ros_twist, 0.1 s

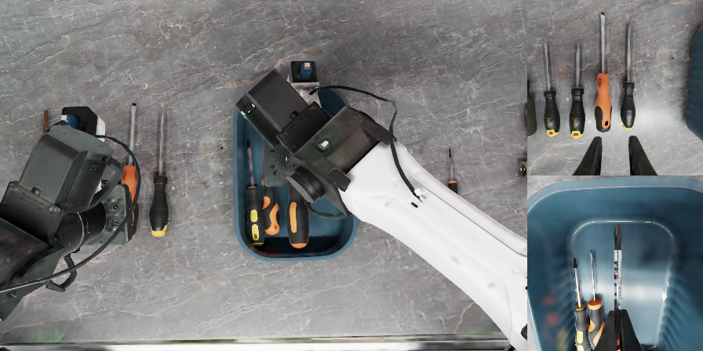R 294 -45 72, 19 9 -98, 3 -100 -8, 5. L 233 186 120, 29 -10 -95, -1 -99 10, 26. Camera 159 -1 777, 16 0 -99, -1 -100 0

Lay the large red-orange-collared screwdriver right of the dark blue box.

right_twist: {linear: {x: 0.005, y: -0.081, z: 0.074}, angular: {x: 0.09, y: -0.17, z: -0.03}}
right_gripper: {position: 0.000}
left_twist: {linear: {x: 0.001, y: -0.069, z: -0.008}, angular: {x: -0.01, y: 0.04, z: -0.03}}
left_gripper: {position: 0.031}
